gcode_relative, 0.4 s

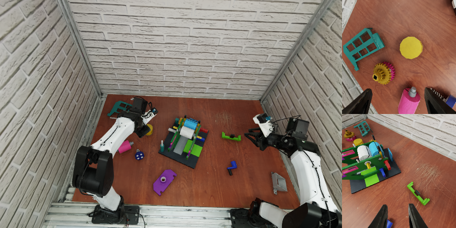R 309 -281 243, 63 54 -56, 65 -76 0, 31. L 392 243 148, 48 7 -88, -64 -66 -40, 74. Camera -111 93 905, 61 -2 -79, 2 -100 4

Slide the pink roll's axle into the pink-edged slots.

T1 G91 G1 X-0.4 Y0.1 Z1.0 A0.0 B0.0 C0.0 S31.7
T2 G91 G1 X-32.9 Y37.6 Z-29.3 A3.8 B8.0 C-3.4 S75.1
